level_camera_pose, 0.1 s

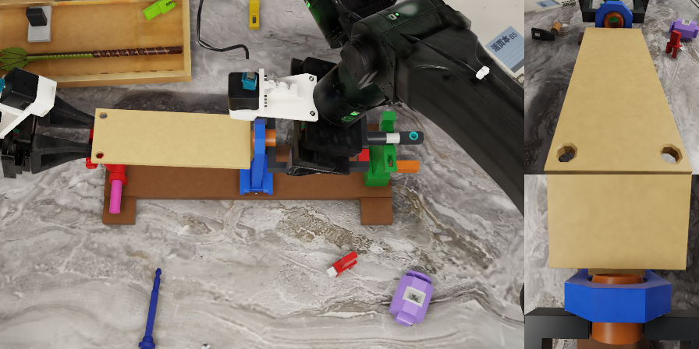R 56 713 326, -39 92 -1, 0 1 100, 79. L -183 726 329, 97 25 -1, -1 -1 -100, 28. Camera 834, 2 93 36, 100 -3 0
R514678331461592499500501600079 L454682332597525499499499400028

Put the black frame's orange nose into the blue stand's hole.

R514678331461592499500501600038 L454683332597526499499499400028
